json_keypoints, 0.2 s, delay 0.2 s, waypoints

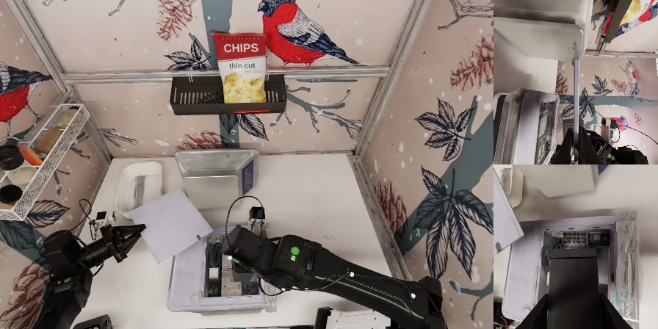R 170 -85 234, 54 28 -79, 8 -96 -28, 45. L 251 211 221, 59 -81 -9, 6 -6 100, 4. Camera -125 -85 900, 67 -1 -74, -3 -100 -1
{"right": {"points": [105.0, -118.4, 329.4, 167.5, -54.0, 243.4, 172.5, -116.3, 225.0]}, "left": {"points": [180.3, 307.5, 230.9, 251.4, 210.0, 232.4, 250.0, 211.5, 208.8]}}

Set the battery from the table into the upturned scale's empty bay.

{"right": {"points": [110.4, -120.2, 320.6, 185.8, -91.6, 231.2, 185.9, -111.2, 227.2]}, "left": {"points": [179.8, 307.1, 231.6, 250.7, 209.8, 231.2, 249.5, 211.1, 211.3]}}
